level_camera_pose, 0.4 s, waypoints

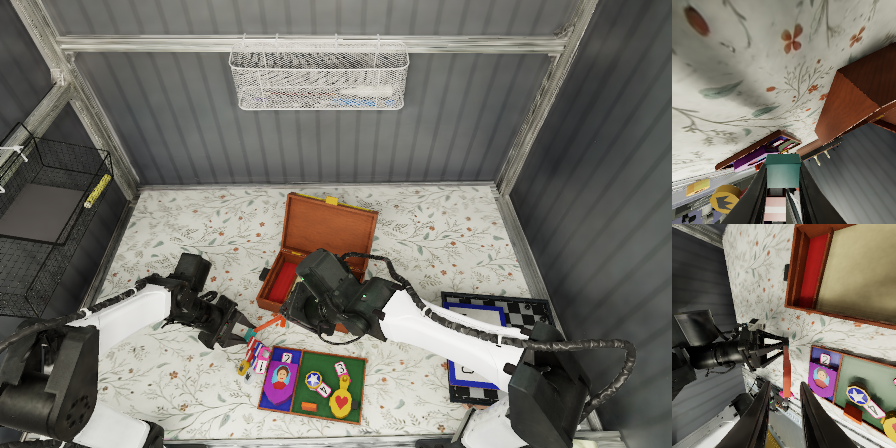R -92 707 355, -62 73 29, 74 67 -10, 32. L -198 820 360, 65 76 1, 45 -39 81, 31. Camera 882, 0 77 63, 100 0 0
R477677339438573529574567490032 L450705340565576501545461581031

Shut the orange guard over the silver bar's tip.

R474682342440574531575566489033 L450705340564576501545461581000
